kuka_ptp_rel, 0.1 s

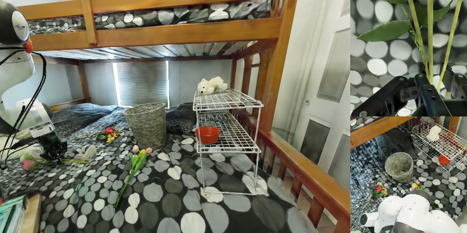R joints 61 36 12 -118 -36 141 148, 185 507 28, 18 -19 -97, 73 69 0, 26. Camera 241 -387 476, 61 73 -30, 76 -64 -1

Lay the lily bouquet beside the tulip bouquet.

PTP_REL {A1 -0.19, A2 -0.72, A3 0.22, A4 -0.41, A5 0.27, A6 -0.33, A7 -0.15}
GRIP(0.0)
